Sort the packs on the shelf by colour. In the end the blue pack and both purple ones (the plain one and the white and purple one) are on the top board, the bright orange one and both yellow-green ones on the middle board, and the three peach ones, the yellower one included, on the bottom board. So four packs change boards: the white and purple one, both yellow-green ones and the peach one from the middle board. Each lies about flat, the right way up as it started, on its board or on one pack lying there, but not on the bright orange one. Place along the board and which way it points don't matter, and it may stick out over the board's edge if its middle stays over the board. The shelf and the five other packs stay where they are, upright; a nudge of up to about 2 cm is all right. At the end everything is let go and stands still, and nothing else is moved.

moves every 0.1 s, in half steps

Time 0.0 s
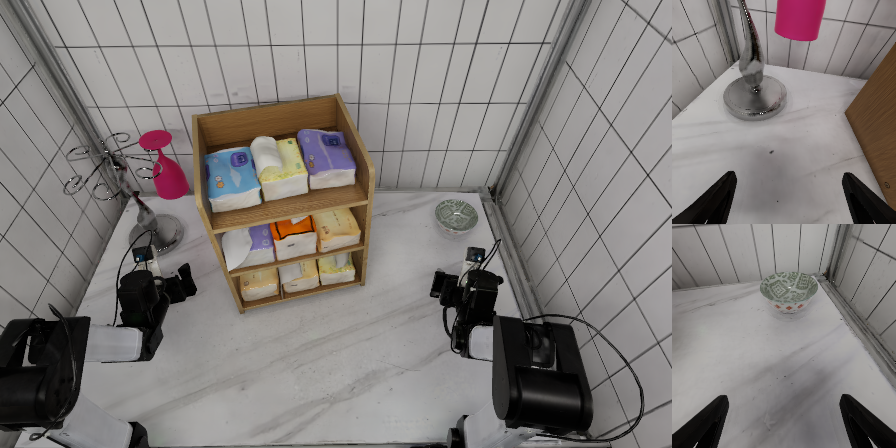C550 R571703381511545589599506485094 L396699382483540590598493521093

L507504478494502511500
L517508455488506521500
L531500433487510530500
L539486427490514535500
L537480430492514537500
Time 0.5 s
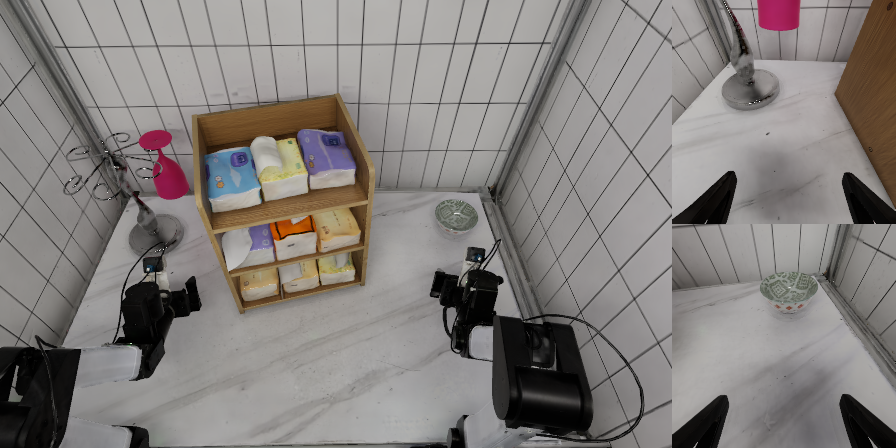C550 R571703381511545589599506485094 L402698373485541590599505514093

L535482429491512538500
L536488427489512540500
L535492426487512540500
L532496423488512541500
L528498421487510543500
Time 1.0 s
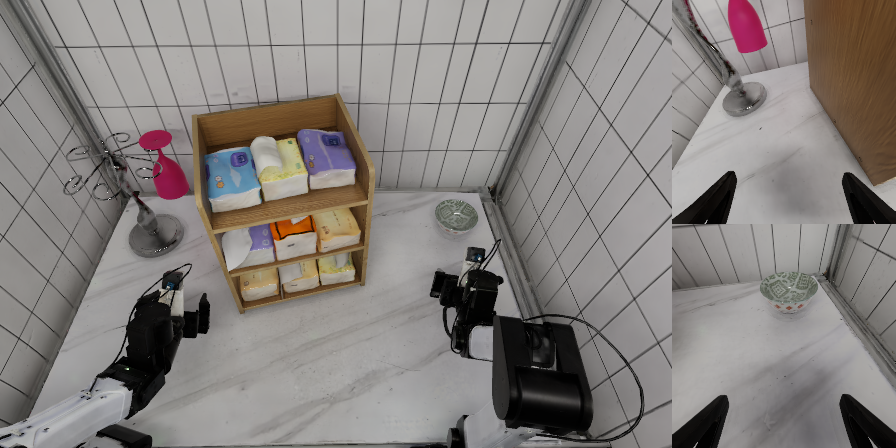C550 R571703381511545589599506485094 L414691360490538592597525501093

L524502423484508543500
L517498422484502543500
L508492421486496545500
L502480426490492543500
L505464435494494544500
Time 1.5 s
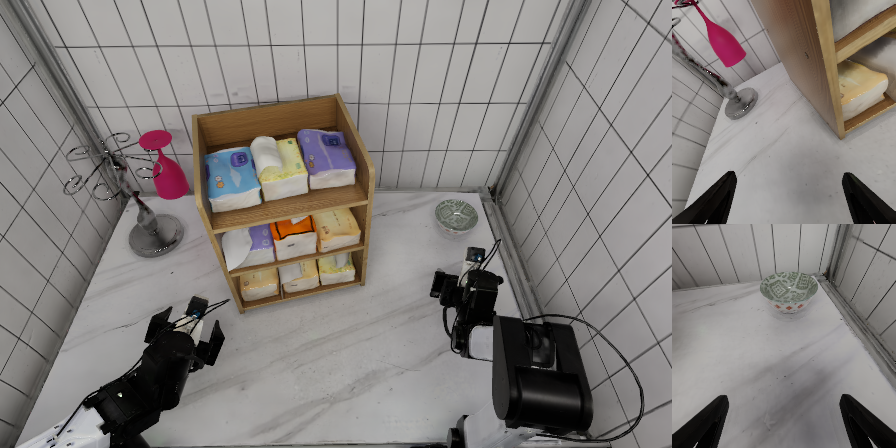C550 R571703381511545589599506485094 L424688345492540591589544488093

L508458441499498547500
L502468456498496542500
L503466470498500544500
L509462482499502547500
L527456498498512549500
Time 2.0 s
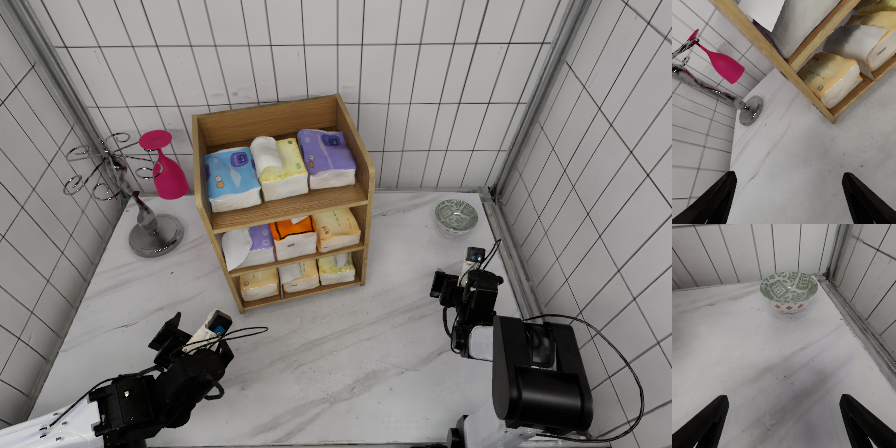C550 R571703381511545589599506485094 L432682338490541591574564479093

L540456511496520548500
L542458525495522549500
L548456530494526551500
L554456532492530549500
L557456534493532548500
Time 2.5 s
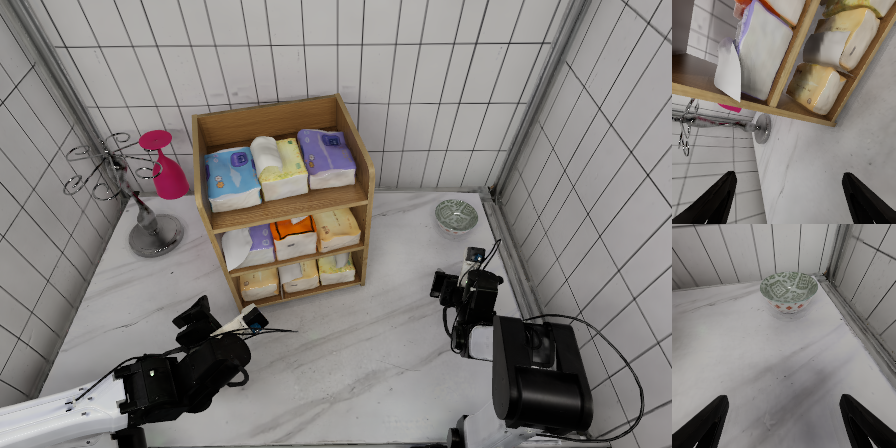C550 R571703381511545589599506485094 L441677342492543590546582465093

L554456532494530546500
L554456532494530546500
L537466524497522533500
L531470522497518530500
L525472520495516529500
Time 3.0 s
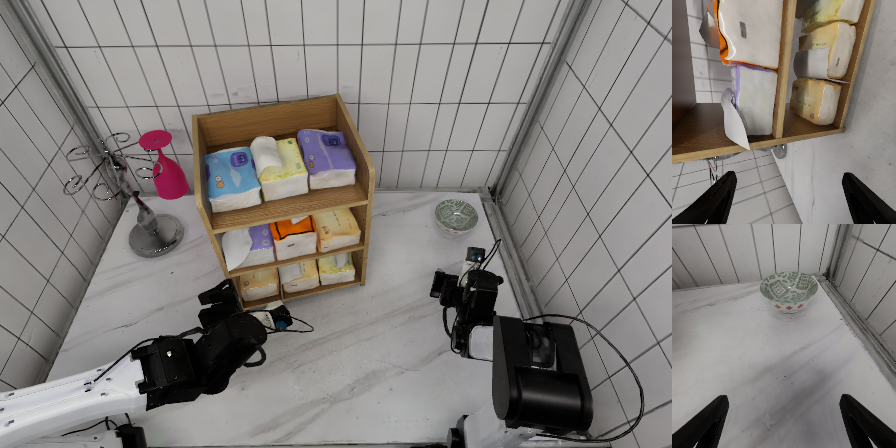C550 R571703381511545589599506485094 L450672346495546589519588456093

L530470520496516528500
L519476515498512522500
L514482511497510518500
L513486510497508513500
L515484509497508510500
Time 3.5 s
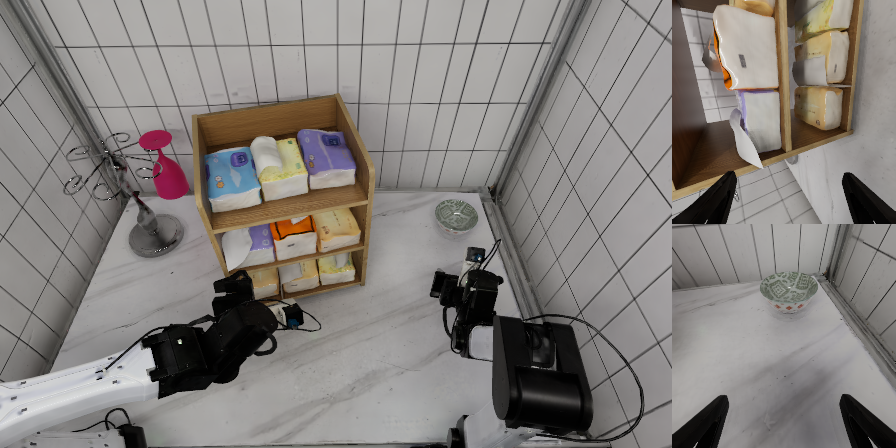C550 R571703381511545589599506485094 L454669348497547588506588453093

L515486509498508509500
L515484509499508507500
L517484511499506507500
L513484510499504504500
L508484509
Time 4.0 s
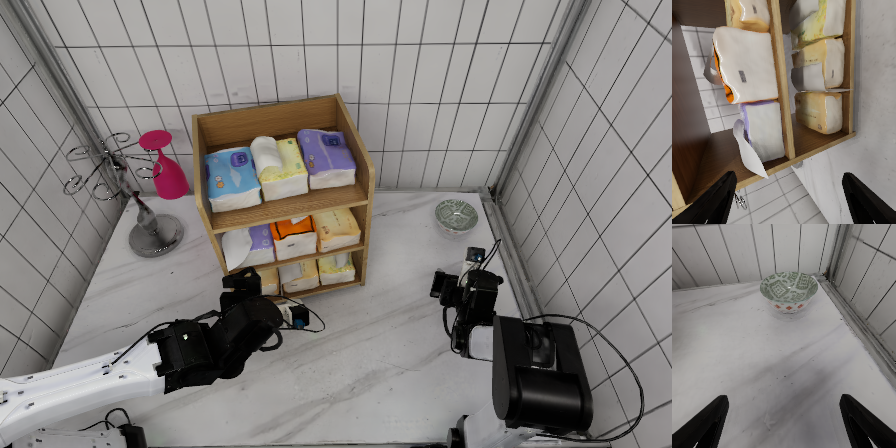C550 R571703381511545589599506485094 L457669349499548588500588452093

L502488507
L501490506
L499490504
L499488504
L499490504
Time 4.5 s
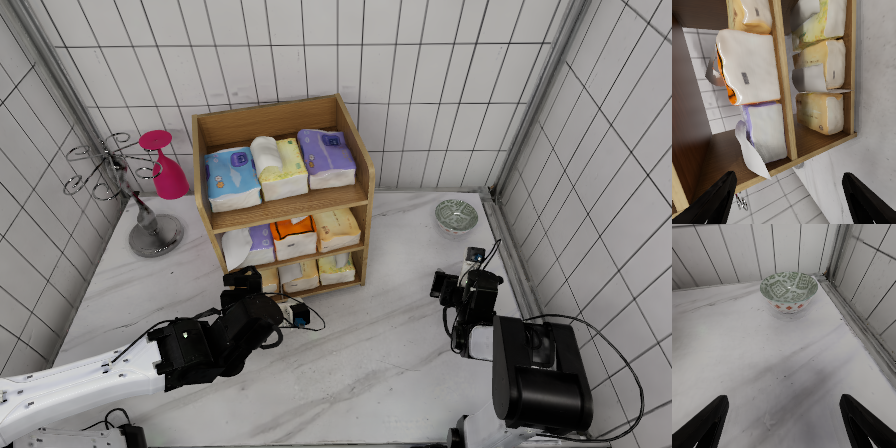C550 R571703381511545589599506485094 L457668350499548588499588452093

L500494503
hold
hold
hold
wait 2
L500508526504506501500
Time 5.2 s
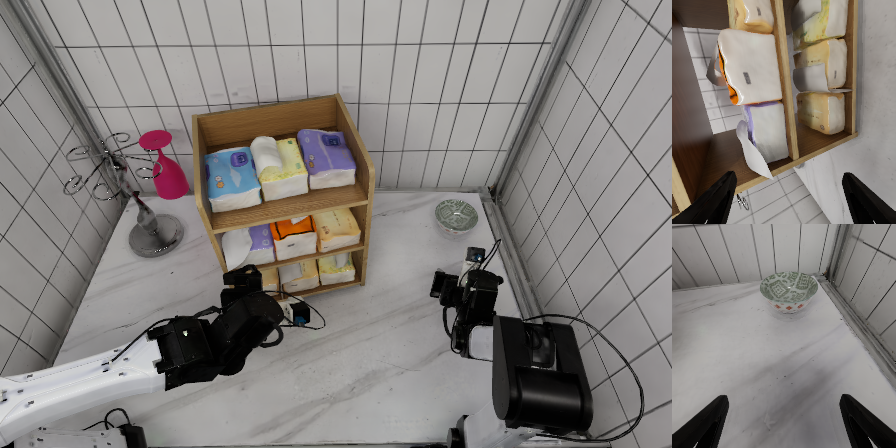C550 R571703381511545589599506485094 L457667350499548588499588452093

L501516551505514504500
L498508574507512501500
L503494581508512496500
L513486558508512493500
L510494556506510492500
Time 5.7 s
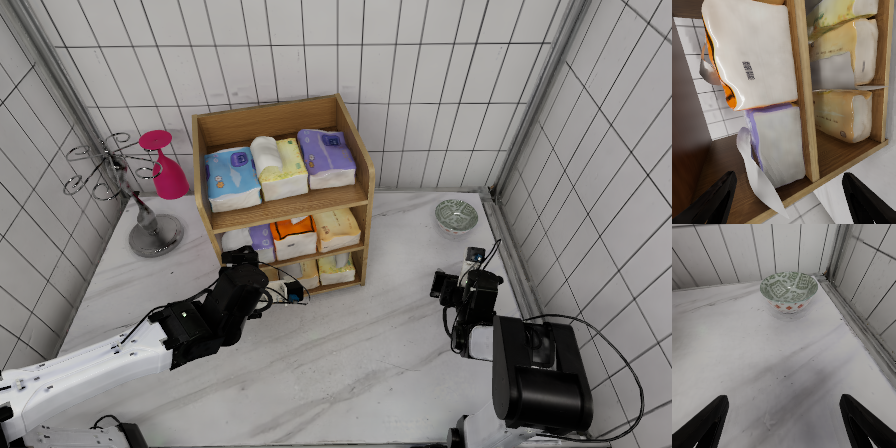C550 R571703381511545589599506485094 L454669363499547588496588453093

L506498561506508492500
L495524562504504495500
L491542554501504498500
L497542536502506497500
L499544524502504497500
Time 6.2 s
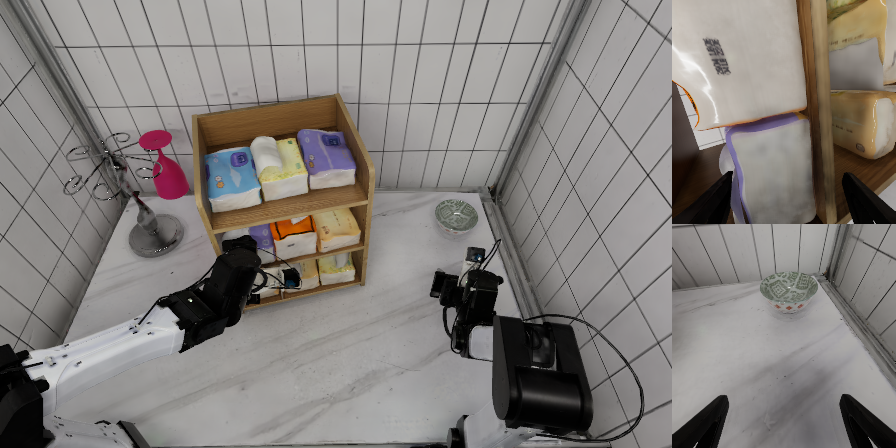C550 R571703381511545589599506485094 L450675373498548588496588452093

L502544514
L504544508
L504542498502502497500
L505540491501500498500
L503522480511500499500
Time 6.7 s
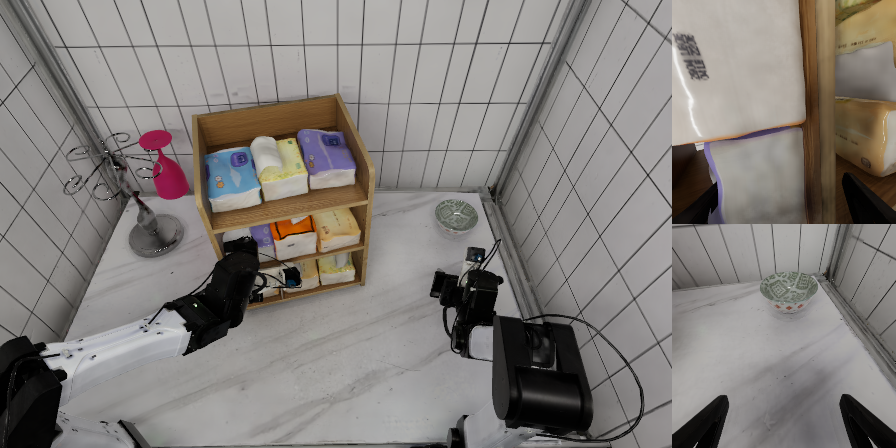C550 R571703381511545589599506485094 L451676375500542591500591458093

R500498500501498498500 L504504472521500499500
R490492497503490490500 L502502461528500499493
R478484493506482482500 L504498455532500502493
R469476488509474472500 L506510456530500503487
R461464485513468464500 L509522459525500507490
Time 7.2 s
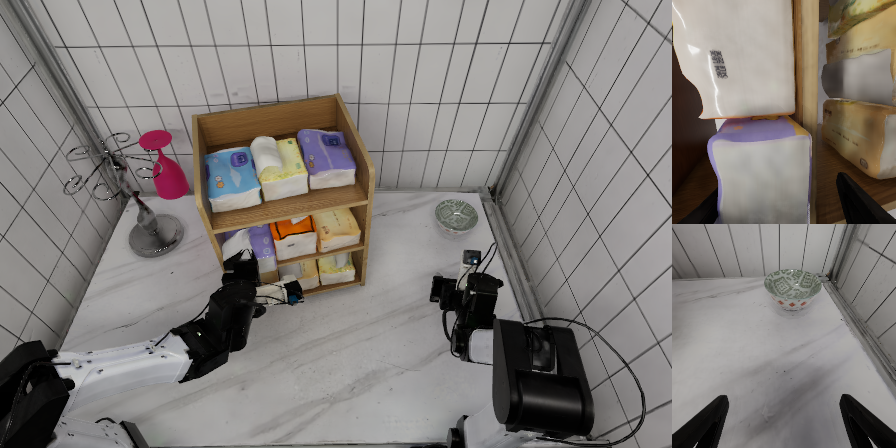C550 R570703379509545589600498491094 L452676370499525597501597475081

R453456489517462458500 L507526462519502508487
R451456488517458455500 L505532464513502510491
R451466485513456454500 L505506474508504506480
R449474481510456455500 L507484485506504505484
R448474480509456456500 L503482490501504508476
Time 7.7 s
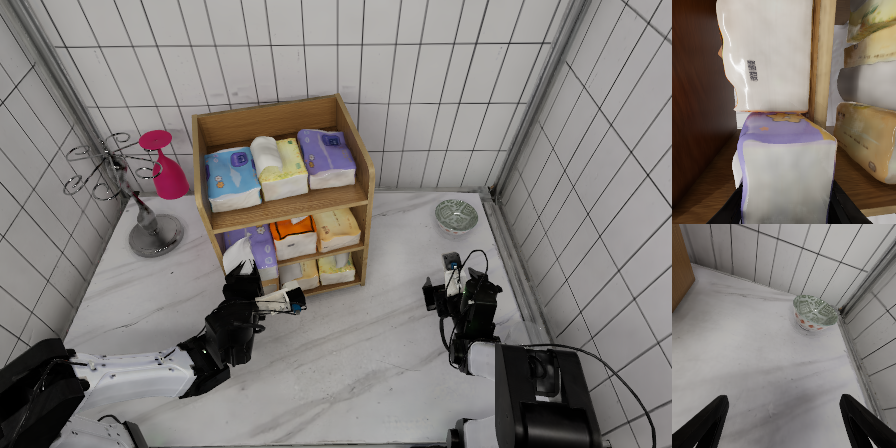C550 R562696377499538593595473512094 L454673367499513599502599487053

R447480477507456455500 L503484490497504510484
R450482476506456456500 L504476488499504507489
R448484475506456456500 L503466490505502504493
R449476481509456456500 L502460481507500501494
R447468484512456456500 L500456474510498497494
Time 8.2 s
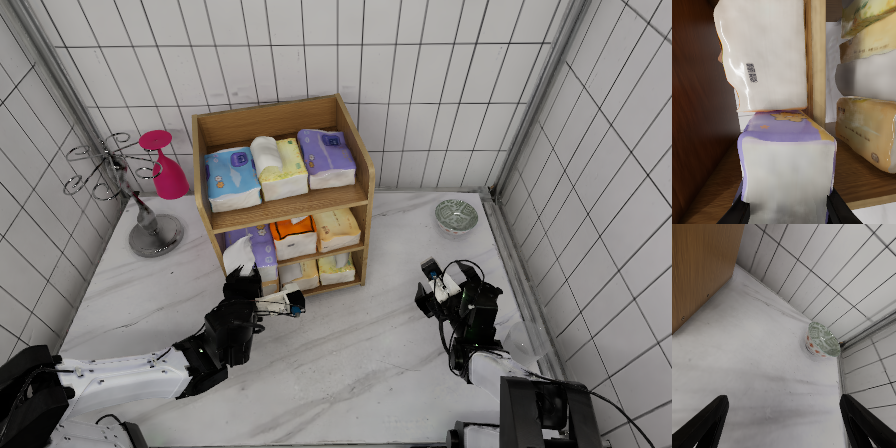C550 R555691374486534593580448531094 L454671365499515599495599485046

R447466487512458456500 L499464449509496495504
R446464488512460456500 L496478426509494495500
R458470493507468468500 L491490437505494496500
R459470494509470469500 L487498432504492498500
R458474493506472469500 L491492427506492499500
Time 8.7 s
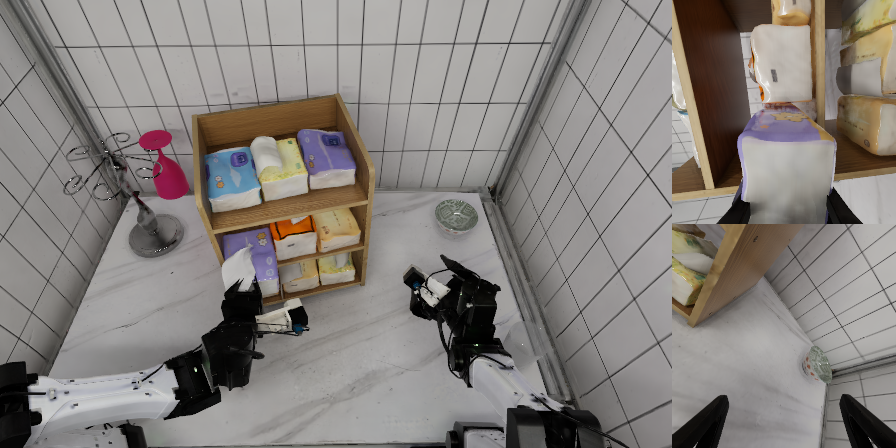C550 R548686371476534591559431542094 L456667354500511599494599489046

R456476491506474472500 L491490430507492498500
R456472494508474473500 L497474432505494496500
R459474494509476472500 L496462436506494495500
R460472497508478471500 L499450436506494495500
R454470494509476469500 L506428444506498492500
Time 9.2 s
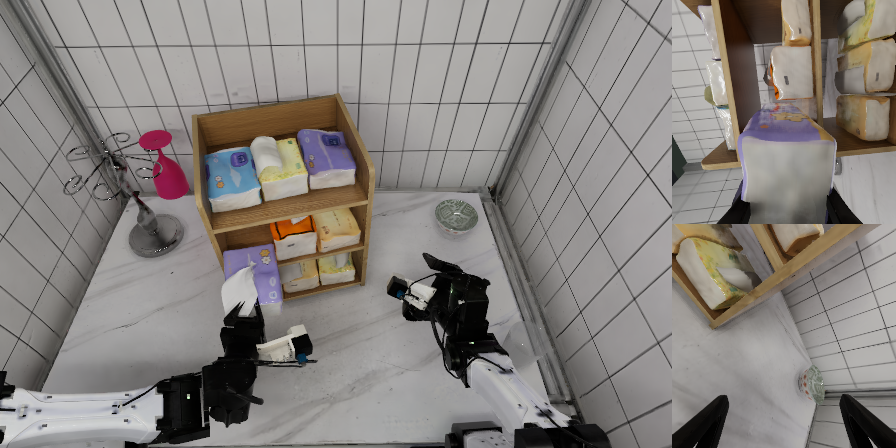C550 R540683370468536588539421547094 L460662340503508600492599492046

R452466496510476467500 L502416456505498494500
R455470496510478470500 L495418464505498496500
R452476496508478471500 L492420474503498500500
R451482498506480469500 L492420484502500504500
R448482498506478469500 L493414492
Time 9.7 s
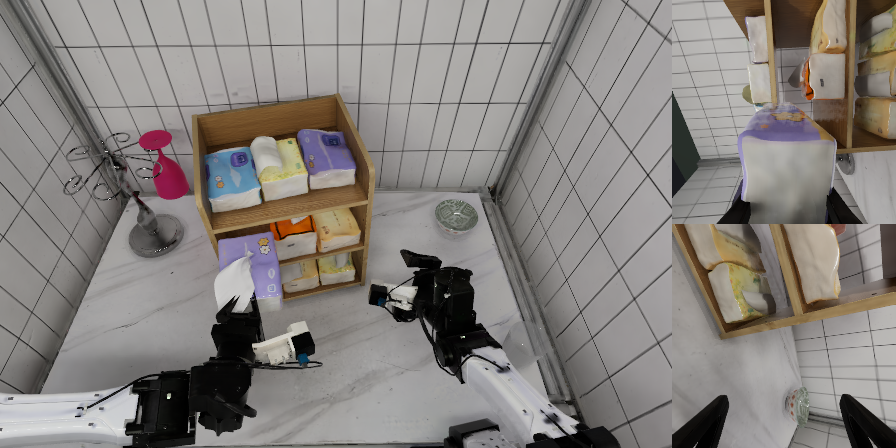C550 R529680368461539583517414548094 L462645335504506600494600494046

R466488501504486478500 L492438494
R466488501504486475500 L494438495501500506500
R457486500505482474500 L498436496501500508500
R446478498506478472500 L502422497501500506500
R446476498508478473500 L503416500
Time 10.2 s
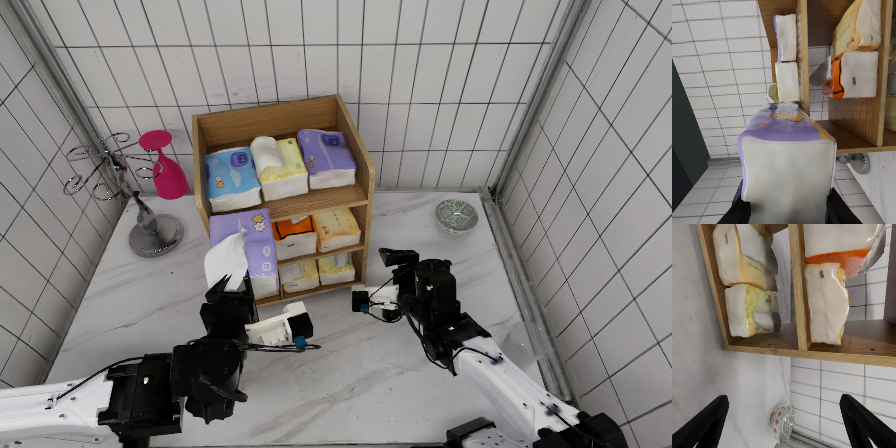C550 R520678368456543579498411546094 L462629335504505600494600495046

R454480497507480475500 L502428501500500503500
R460484497506484476500 L499442502
R466484499504486478500 L499454502500500503500
R474486500503490482500 L500466500
R477486500504490488500 L499478507500500500500
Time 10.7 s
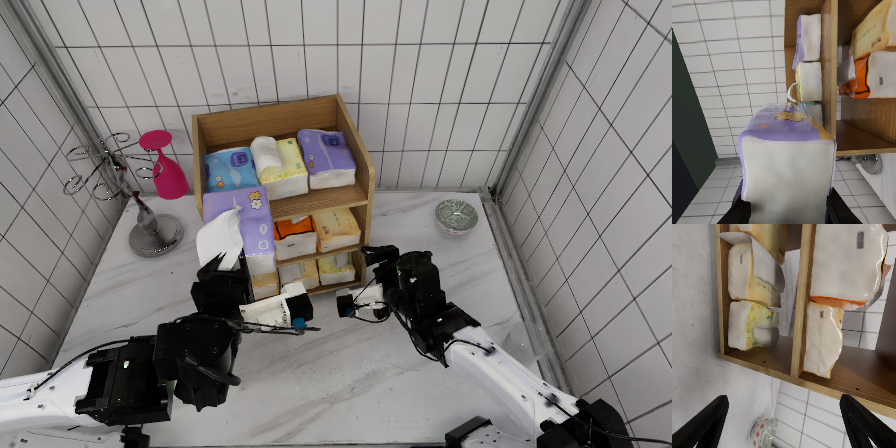C550 R513675367454546576483411543094 L463618335504505600494600495046

R477486500505492491500 L497484513
R476484499503492492500 L497488518501500496500
R476480502504492495500 L498486516
R478478503505492496500 L500484513502502491500
R479480501505492496500 L502482514503502490500
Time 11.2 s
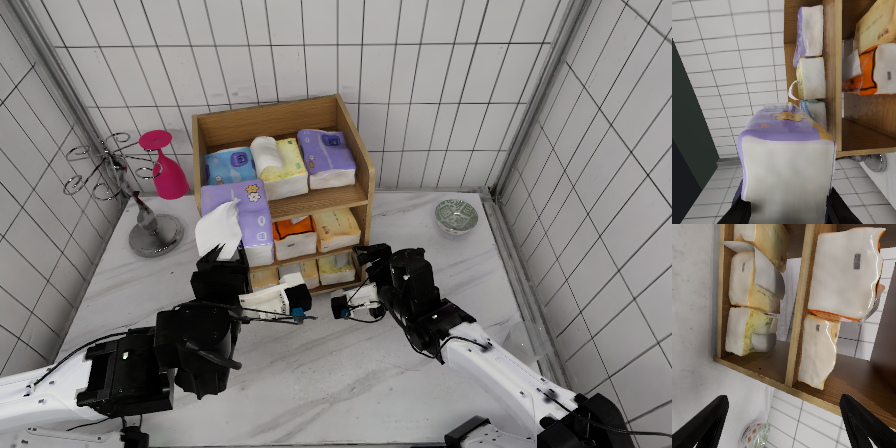C550 R509674367452547574477412541094 L462617338502505600492600495046

R477482500504492495500 L502478514501502488500
R479482501502494497500 L501480511501502488500
R486482502 L502482507501502488500
R490486503 L502490501502504491500
R493490502 L503492500502502491500
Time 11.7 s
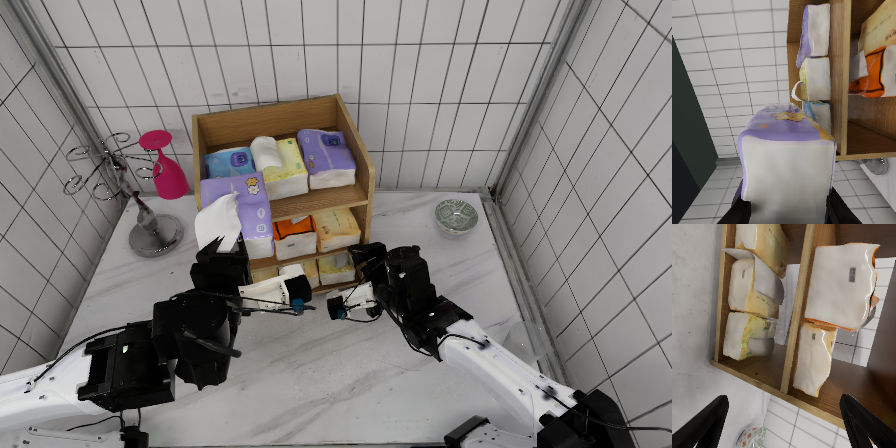C550 R507673366451547573475412540094 L462615340502505600493600495046

R493488502 L503492500502502491500
R493488502 L500492500502502491500
R493488502 L500492500502502491500
R493488502 L500494500502502494500
R496494502 L498496499
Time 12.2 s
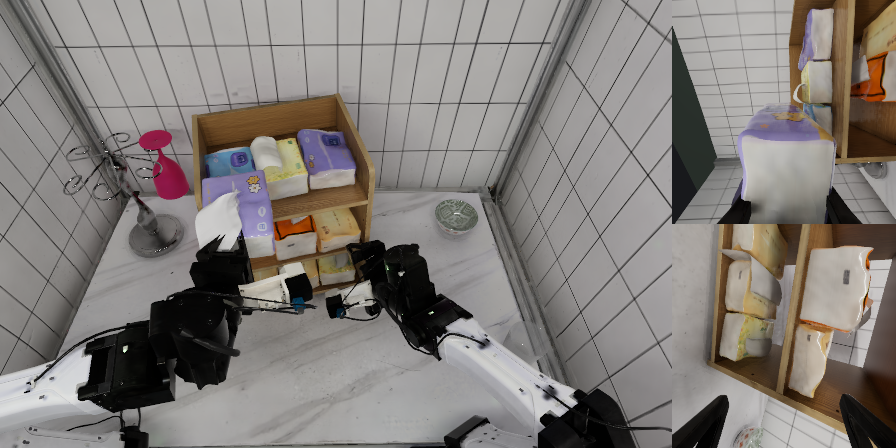C550 R506672367450547573475411539094 L463614340504505600496600496046

hold
hold
L496504499
L497506500
L500506500
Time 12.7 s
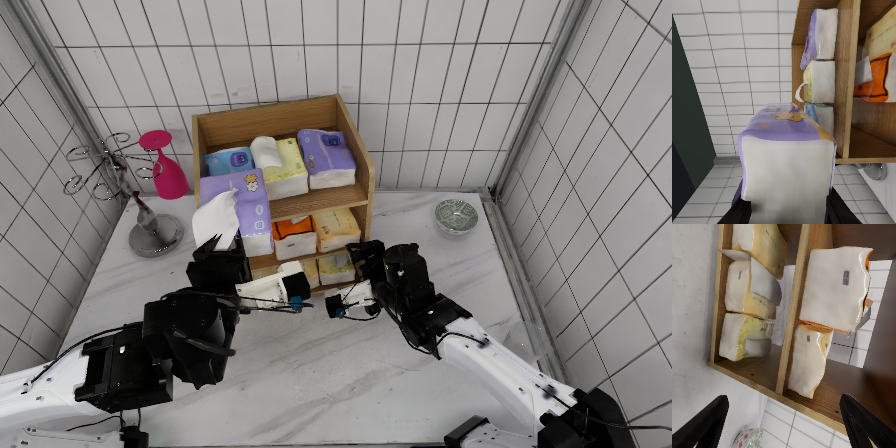C550 R506672367450547573475412539094 L462614340504504600498600496046

L502504501
hold
hold
R488494509498498503500 L504514508499500504500
R478490516495496506500 L509524515498502506500
R474484543501496506500 L504522531498502506500
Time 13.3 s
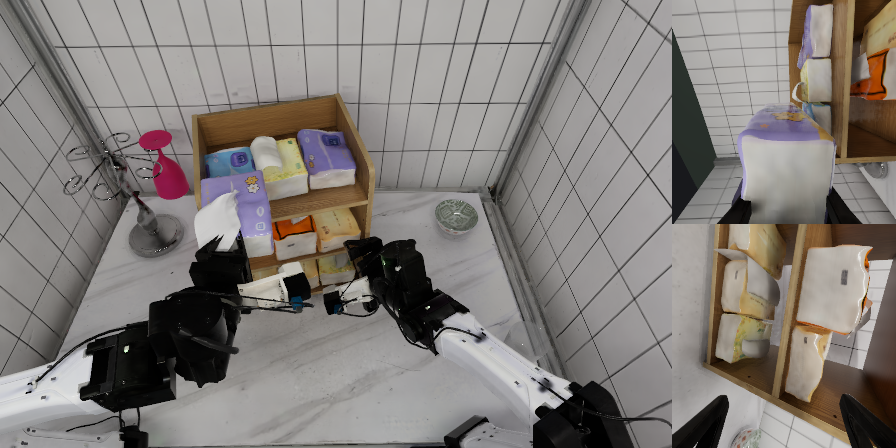C550 R505671369450547573474412540094 L462616342503505600495600496046

R477482563504496505500 L501512541
R486486555506498505500 L502502537
R489492560508498506500 L503502542501502498500
R488498561508498506500 L502506550
R484508566506498505500 L498508562
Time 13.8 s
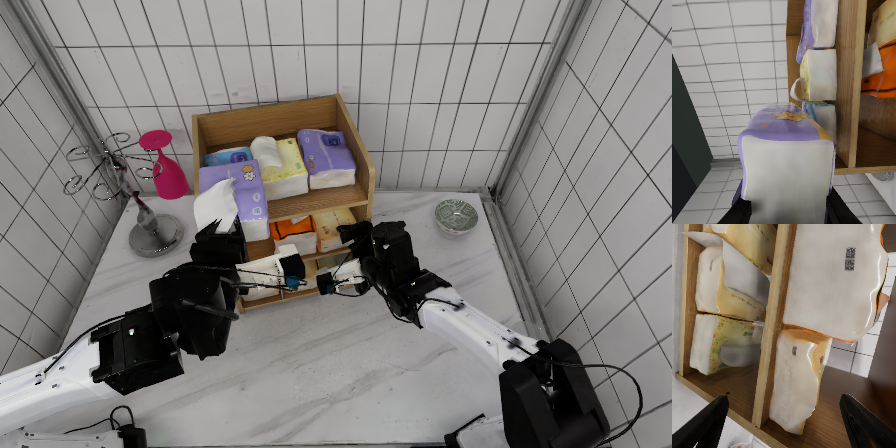C550 R501673380450547572474412540094 L458617351500505600494600495046

R485514562506498505500 L498508564500502500500
R492530539504498505500 L501508564
R497540523500498503500 L504508564500506497500
R501542511 L501506564501506496500
R505548504 L499506563502506494500
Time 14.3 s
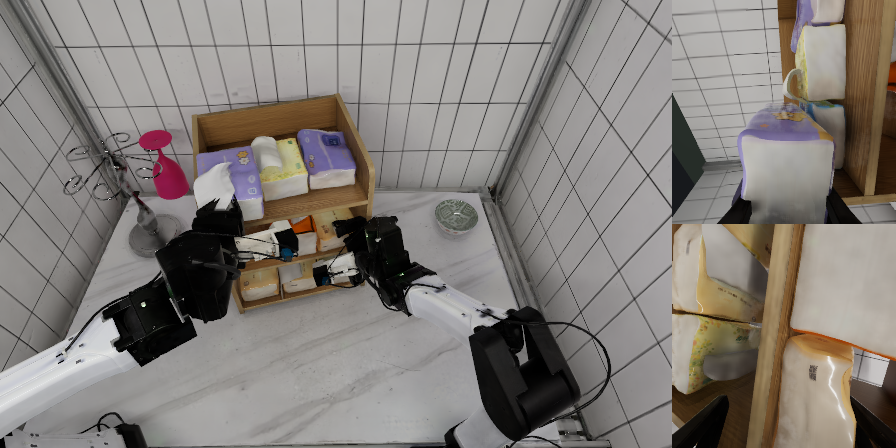C550 R499678387449546573475411538094 L454621364497507600493600493046

R507548498 L501508557504506495500
R508546493497500500500 L501510551504506495500
R508524481505500509500 L503516542504506495500
R506504472515502517500 L503522538504506495500
R509500462520502520490 L505524529502504497500
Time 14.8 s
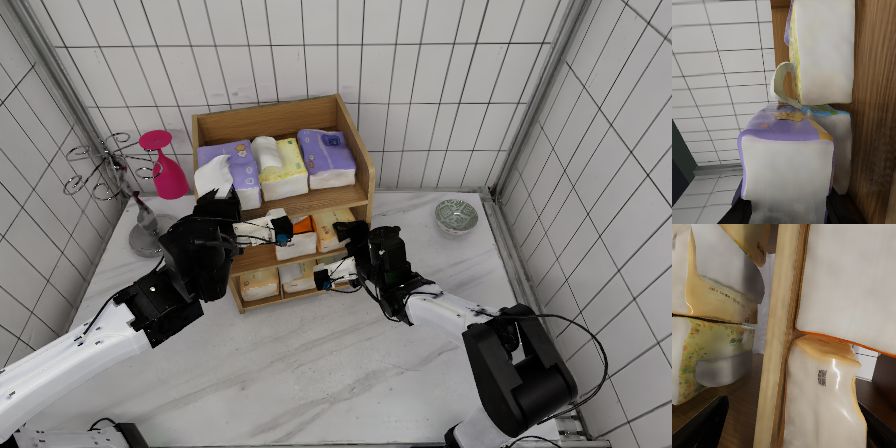C550 R499679387447536577480407530092 L451624373498506600495600494045

R512496456523502523490 L505522526
R510496455521502522480 L507522518
R510498455520502520486 L507524513
R509504459512502517481 L508524509495502504540
R509514462507500513488 L508526509494500505540
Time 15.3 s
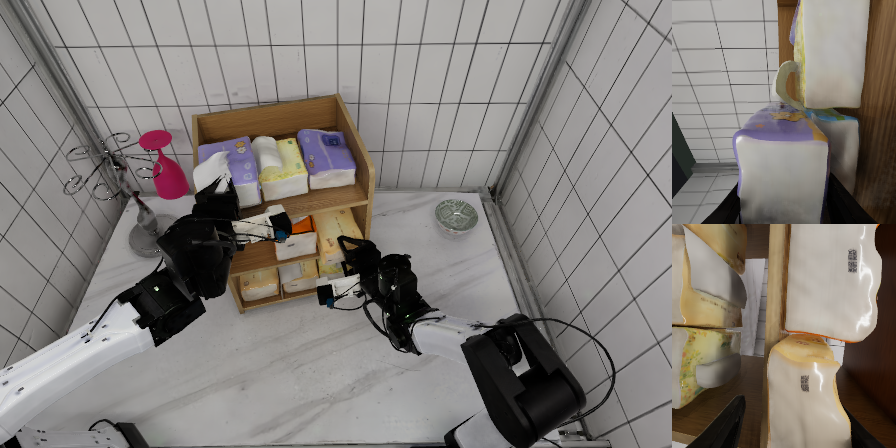C550 R500676380444517581491401515063 L451625375499503600498600496072

R507504475501500508478 L506518499495500504525
R504500488496500505484 L503508490499500502500
R503492490493500502476 L504506485
R502488491493500502484 L501504483
R503480492496500502489 L501504476497498500500
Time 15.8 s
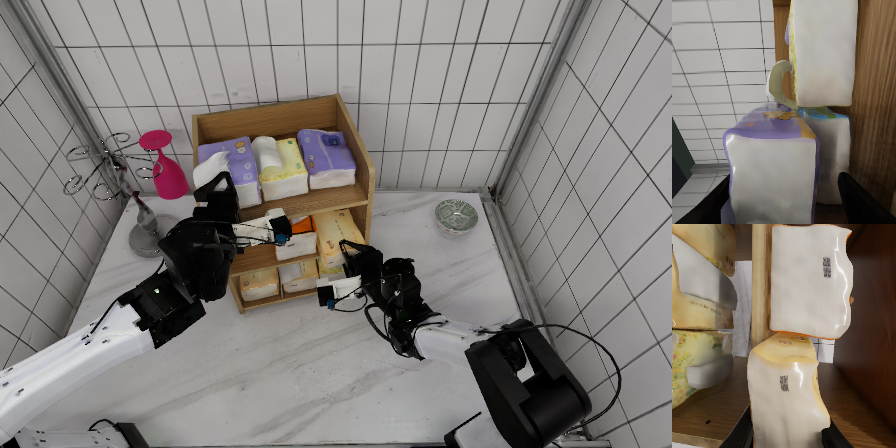C550 R500673378444514582494401512037 L451626374498504600497600496085

R503474492499500504493 L505510468494496501500
R509484479498502503493 L507512462494496501500
R515492468496502502493 L506516459494496501500
R523496442498504503490 L504516455496494502500
R531502420498504503504 L504512452497494500500
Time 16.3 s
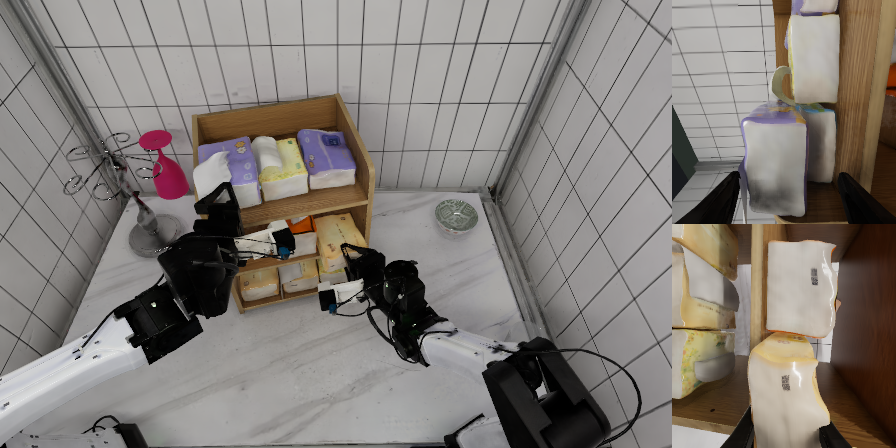C550 R502671373444515581493401514036 L453626367499504600497600496085

R528504438499504504500 L501510466497494500500
R528502438499506504500 L508518473494494501500
R532504436499508504500 L518528481492494504500
R531508430498508503500 L525534481491496505500
R528494425502506507500 L530526480493496502500
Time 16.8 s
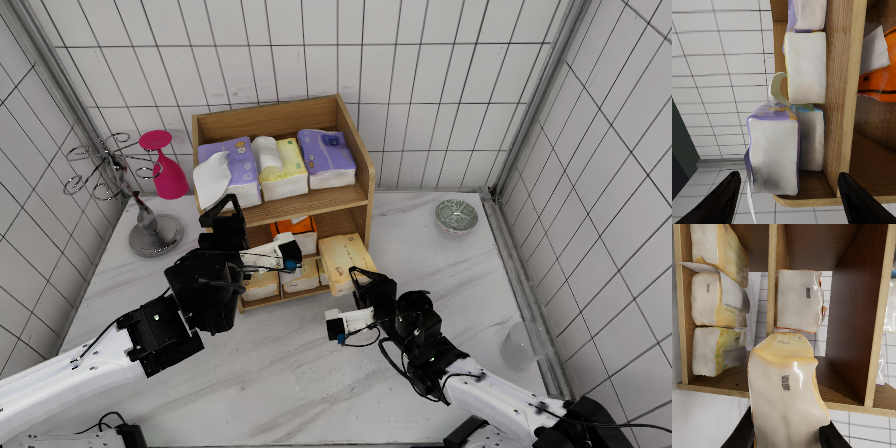C550 R505670359444514582493401513036 L456627362498505600497600495085

R522488426507506511500 L534516479496496499500
R519494436507506511500 L532508482
R492500448509502515500 L539510485495496496500
R465506460509500517500 L546516490495494496500
R457504467511498519500 L547518491494496498500
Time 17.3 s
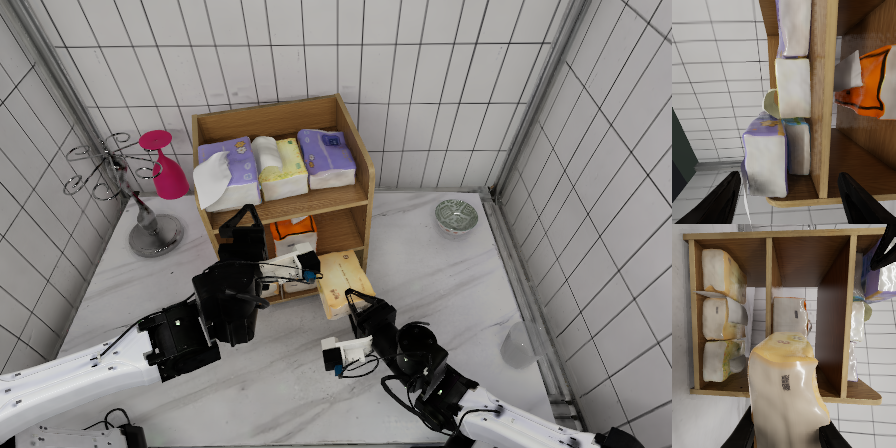C550 R501671346440509579496400508036 L464631359498508600497600492085

R453504476510496520500 L545522492493496499505
R455496483512498524500 L542520492494496498505
R444490484513496525500 L545516492494496498500
R463484486512496524500 L533514493
R463476489510496526500 L532516495
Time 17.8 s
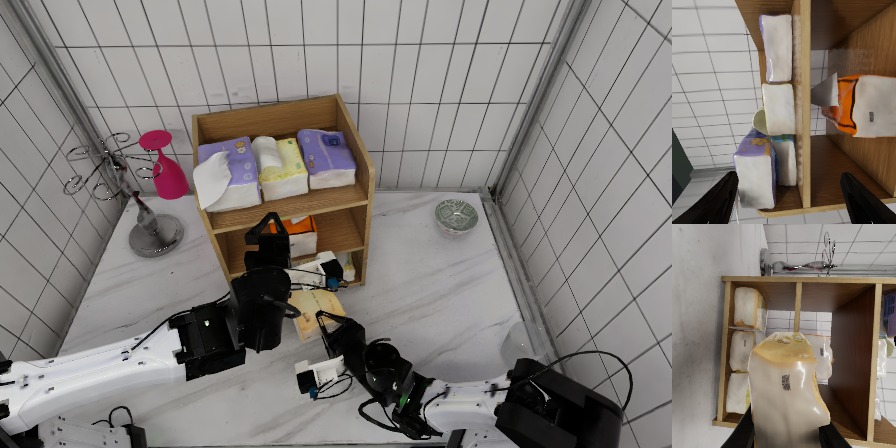C550 R488681341435511575493401509036 L472635358498511599497599489090

R455470493511496529500 L532516495496498499500
R434486487509492525500 L541516496
R446480491509494525500 L535512497
R448474492510494526500 L526510505496498499500
R452472493508496526500 L520506510
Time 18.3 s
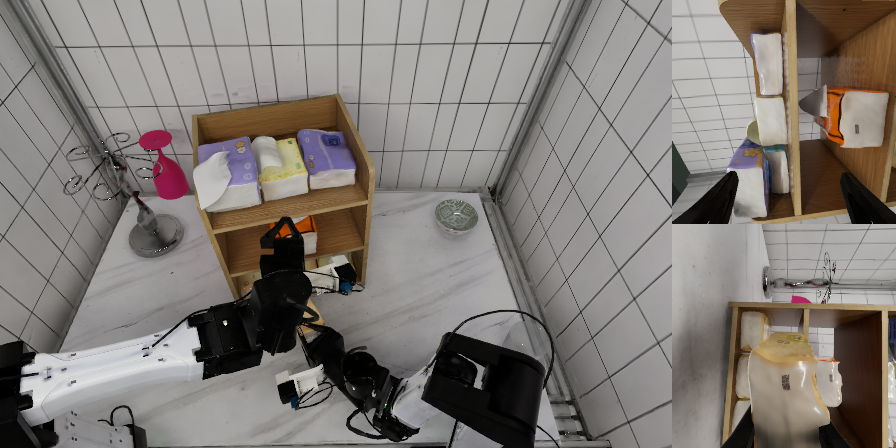C550 R477688339430510571494400508036 L477638358499513599497599487090

R446484491506494522500 L519504515496500499500
R455490490505494519500 L517508513
R471482495504496518500 L514510511
R482482507503500515500 L510506513
R489480514503500512500 L509502515
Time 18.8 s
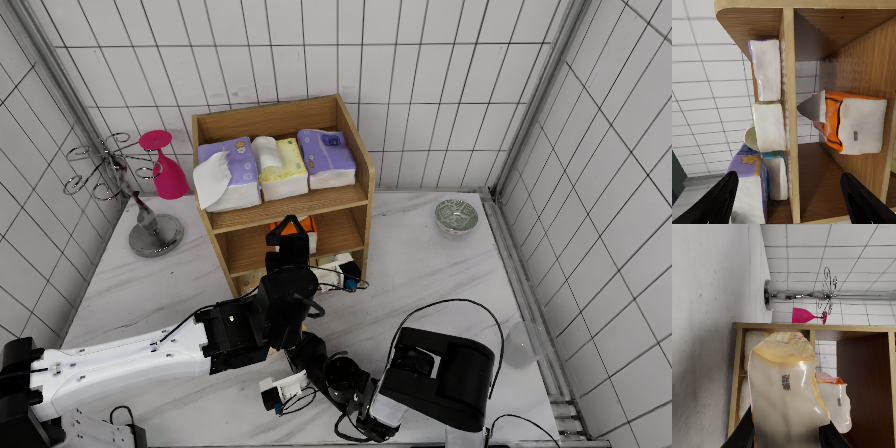C550 R469691337427508568495400507036 L479638360499514599497599486090

R489486517503500510500 L508498516
R492492517501500506500 L509498515500498500500
R495494516502500504500 L510498513
R493498515 L510498513
R495504514500498500500 L509494512
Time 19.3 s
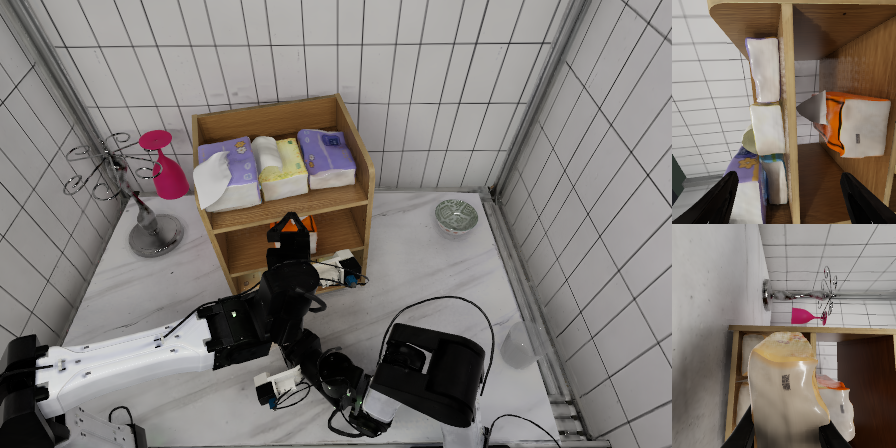C550 R466692340427508568495400507036 L479639361498514599496599486090

R495506514 L507492513
R499498512502498501500 L510492510
R498494509 L509494507
R501494506 L511496506
R502492504 L511496506
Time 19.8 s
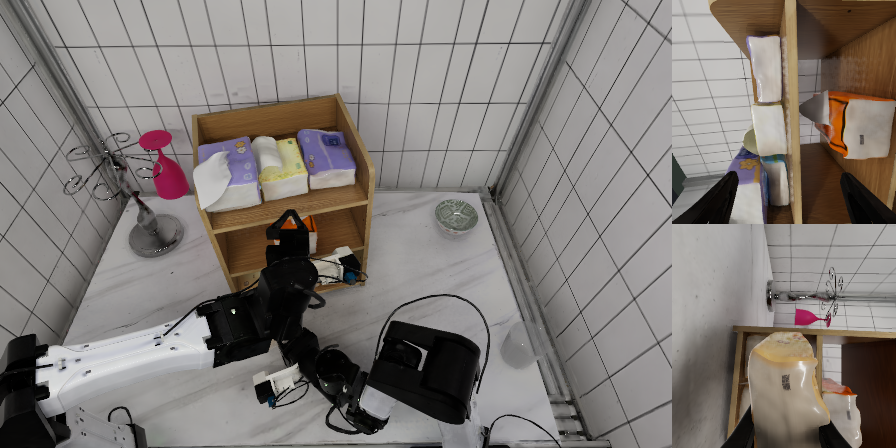C550 R465693341427510568493400507036 L479638362498514599497599486090

R504492505 L511496506
R504492505 L508498503
R505492504 L503500502
R502490501
R501490498
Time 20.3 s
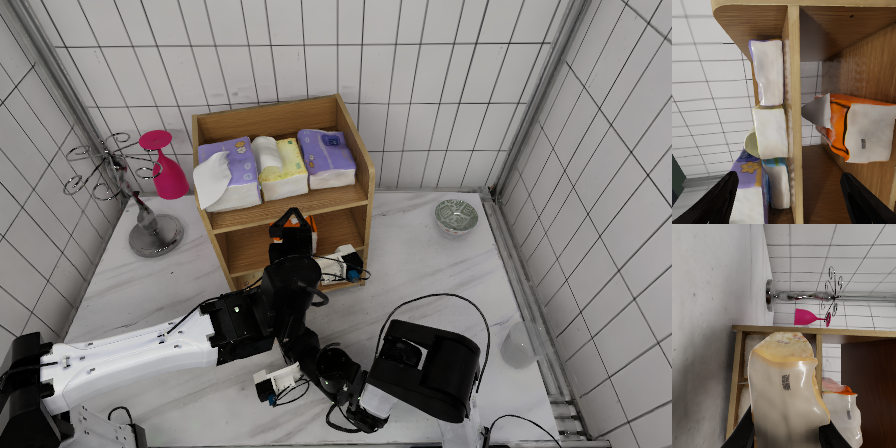C550 R465693341427509567494400507036 L480638363498514599497599486090

R501492498
R503496500
hold
hold
R503504500
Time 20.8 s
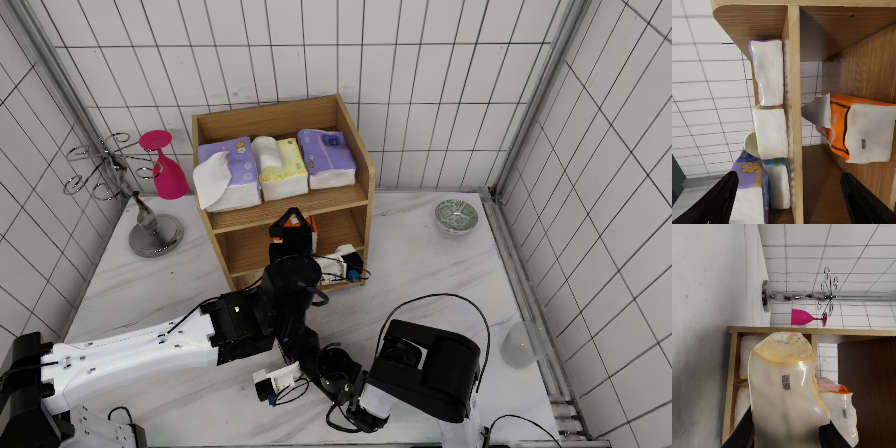C550 R465692341426507567496400506036 L480638363498514599497599486090

R503504500
R503504500
R503504500
R503504500
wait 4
R498500506 L503496512501502498500
R496502512498502499500 L506494525501504496500
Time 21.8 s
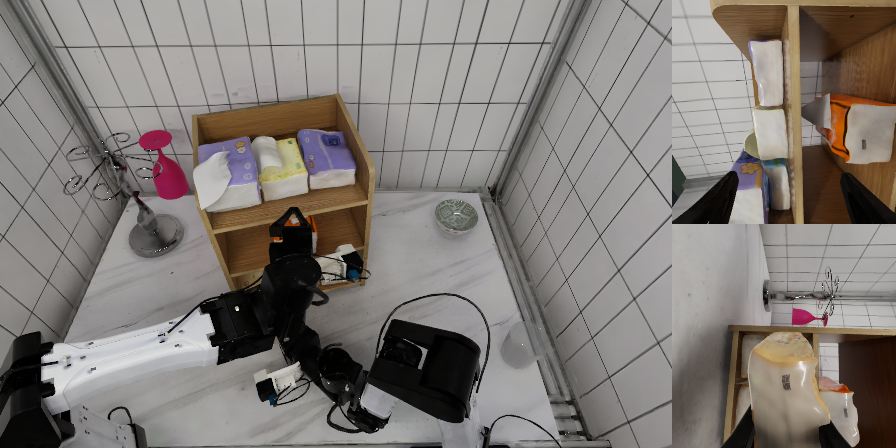C550 R466692342427508568495400506036 L480638364498514599497599486090

R493496532500508503500 L501492551504504495500
R489490547505514506500 L497490569506506492500
R481492561504516508500 L490490578503504492500
R478494564504516508500 L492492579501506493500
R477500566504514505500 L490498571489504491500
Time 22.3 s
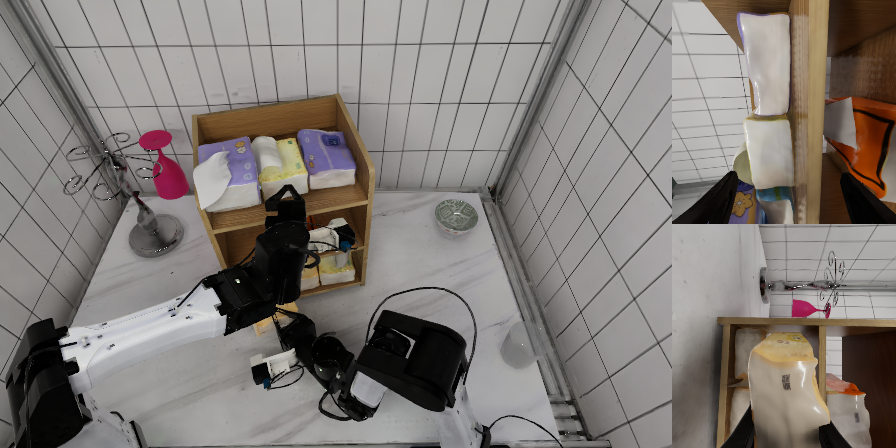C550 R464693351431506572497400506036 L476638379497514599499599486090

R474508566502514501500 L489512563481504492500
R474512563502514501500 L488526551471502492500
R472514562502514501500 L488542541464502495500
R473516558502514501500 L492550529464502497500
R476518557503512500500 L495552519467502497500
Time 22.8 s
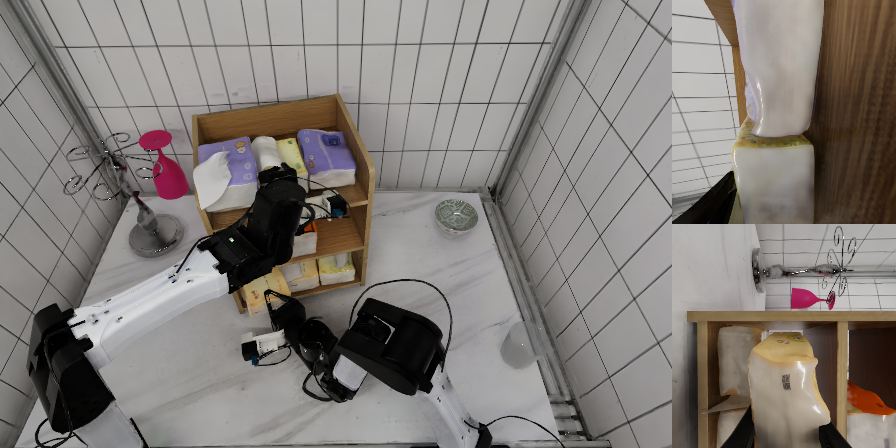C550 R458695362436503577500400504036 L473638390497527596505596473090

R480514552503510502500 L498568506476500499500
R480508548505510504500 L500578500483500499500
R484508541505508504500 L497556488491498498500
R484506533505506504500 L493540479496498499500
R490504523504506505500 L495538471498500506500
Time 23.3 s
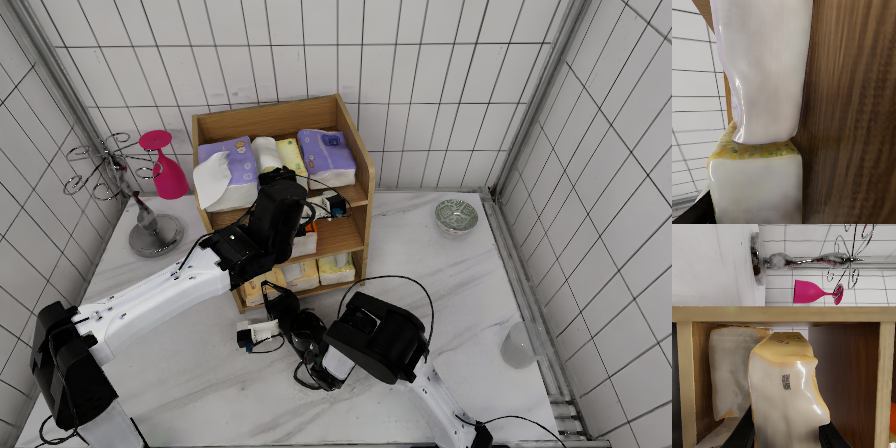C550 R456699370439502580500400503036 L473640391499529596509595471090

R495500514502504504500 L497536462499500512500
R497494508502504504540 L497536452501500516500
R495492506502504504540 L501534443501500518500
R503508502498504499540 L505532438502500517494
R508522496496504495519 L506530436502500517494
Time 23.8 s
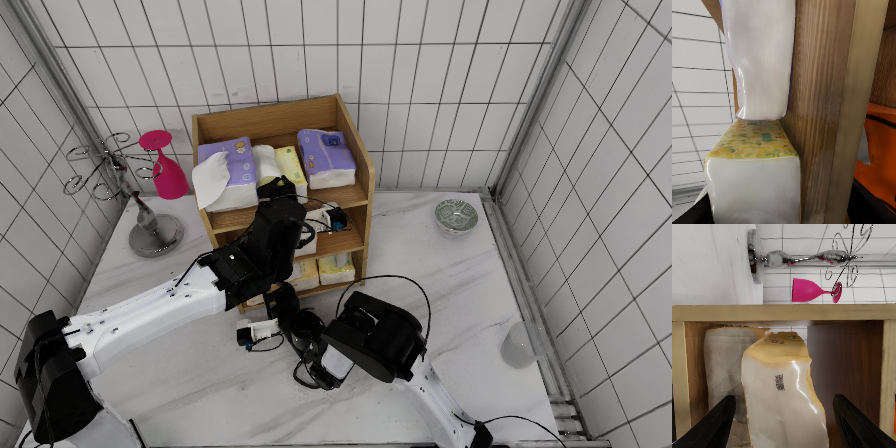C550 R455699370440500580502400502087 L473640384497523597508597477087

R504504488496502499511 L508530438502502517489
R499486479496500505500 L507530439501502518492
R501484473496500505500 L507530442501502518488
R502478468495502506500 L506532446500502520492
R505476461496502505500 L507534452498502519490
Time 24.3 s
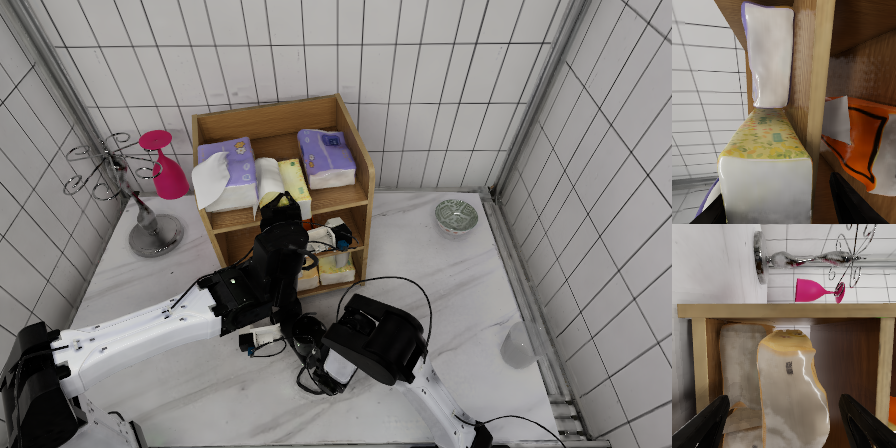C550 R457700367440503580500400503092 L475638375497516599505599484070

R508478461496502505500 L505536458495504519494
R510482457495502504500 L506516469498504516481
R513484454495504504500 L506498479499504512484
R517492455490504500500 L504492485497504513476
R525500458488504496500 L503490487497502518484
